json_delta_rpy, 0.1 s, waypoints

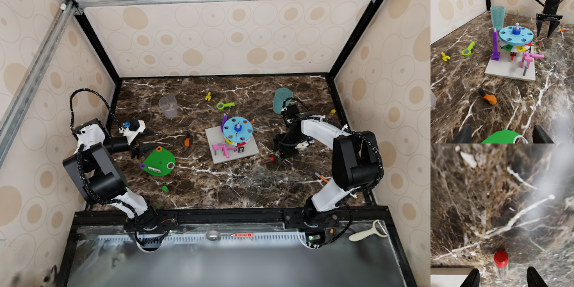R 257 -214 45, -5 21 -98, -97 -25 0, 47. L 268 287 181, 35 -86 -38, -92 -38 1, 58. Camera -150 43 923, 47 1 -88, -2 -100 -2

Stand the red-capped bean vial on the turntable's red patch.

{"right": {"position": {"x": 0.8, "y": 11.2, "z": -21.0}, "rotation": {"roll": 3.4, "pitch": 0.5, "yaw": 2.7}}, "left": {"position": {"x": -0.4, "y": 0.6, "z": -0.1}, "rotation": {"roll": 0.0, "pitch": -0.2, "yaw": 0.1}, "grip": 0.63}}
